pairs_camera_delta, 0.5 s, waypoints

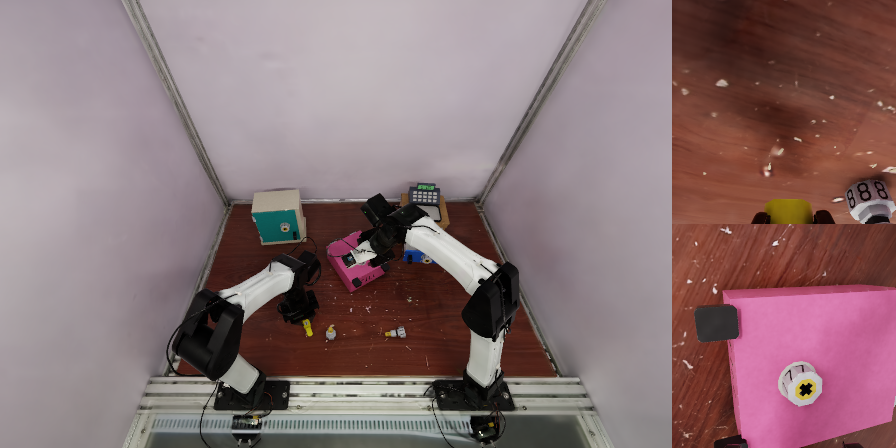R 94 101 829, -29 46 84, -46 -84 30, 43. L -94 298 819, 14 77 62, 92 -33 20, 21. Camera 873, -2 -64 -77

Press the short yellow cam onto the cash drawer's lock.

R: position x=-50 y=-59 z=-32 rotation rx=-20.2 ry=-2.1 rz=+42.5 | L: position x=+9 y=-150 z=-11 rotation rx=+27.5 ry=+11.7 rz=-6.2 grip=-21
